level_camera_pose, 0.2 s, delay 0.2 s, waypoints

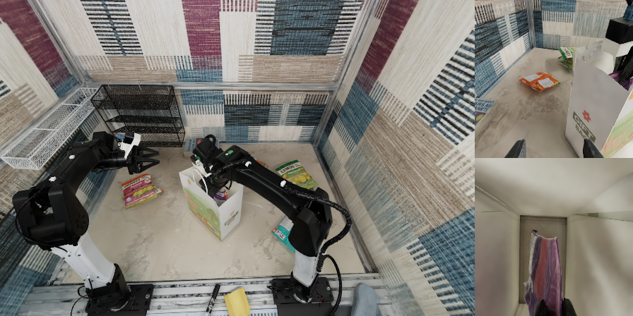R -85 594 410, -27 91 32, 68 -6 73, 11. L -301 534 493, 94 20 27, 28 -1 -96, 44. Camera 807, 1 73 68, 100 -1 0
R479649353473591532568494573011 L425634373594520527528499404044

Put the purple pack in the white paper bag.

R480650352476591533568491573009 L425633373594520527528499404045
